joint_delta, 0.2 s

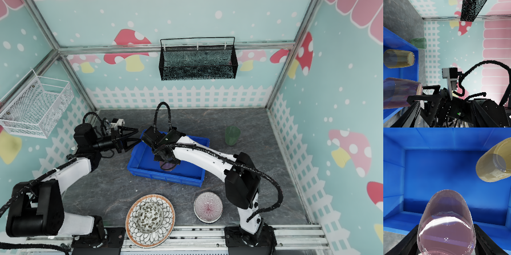R joints 55 109 98 -59 16 60, 287 29 170, 40 11 -91, -10 -98 -16, 63. L joints 2 81 41 33 74 -80, 333 157 261, 33 -94 -5, -2 -6 100, 62. Camera -129 -76 880, 63 0 -77, -1 -100 -1

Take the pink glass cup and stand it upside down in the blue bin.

R505543496508500505493 L500500500500500500499
